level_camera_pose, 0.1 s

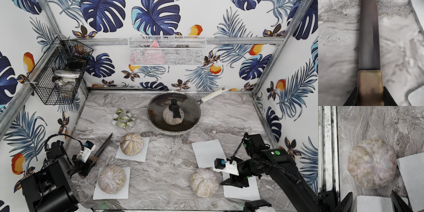R 253 733 260, -55 83 6, 10 0 99, 52. L -347 849 371, 26 82 52, 90 -1 -43, 31. Camera 864, -1 75 66, 100 1 0
R563683315445583506510500599052 L413712343526582552590499457031

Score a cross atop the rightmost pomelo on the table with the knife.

L418700340526582551589500455000
